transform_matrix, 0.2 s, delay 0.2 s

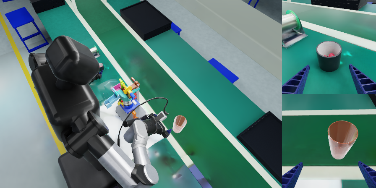R 408 -237 162, 82 1 -57, 1 -100 0, 102. L 277 499 30, 81 54 -25, 55 -83 0, 75. Camera 26 -536 1228, 29 45 -84, 83 -55 0
right matrix: 0.567 0.005 0.824 0.408 0.001 -1.000 0.005 -0.237 0.824 -0.002 -0.567 0.162; gripper: 0.102
left matrix: 0.209 0.554 0.806 0.277 0.137 -0.832 0.537 0.499 0.968 -0.001 -0.250 0.030; gripper: 0.075

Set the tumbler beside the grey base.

right matrix: 0.512 -0.008 0.859 0.442 -0.001 -1.000 -0.009 -0.269 0.859 0.004 -0.512 0.162
